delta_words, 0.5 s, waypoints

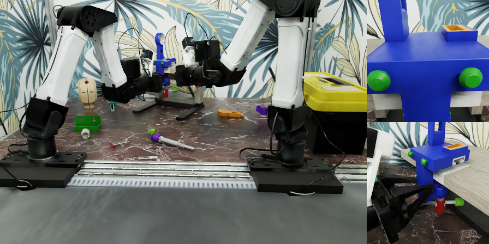R -13 172 1000, -47 13 87, 88 0 47, 12. L -91 206 1121, 45 -4 89, 89 0 -45, 26. Camera 354, 0 32 95, 100 0 0

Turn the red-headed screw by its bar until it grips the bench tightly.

R right 96 down 83 away 43 tipaway 11 ccw 6 tipright 30 close 1 L right 1 down 1 away 2 tipaway 0 close 26
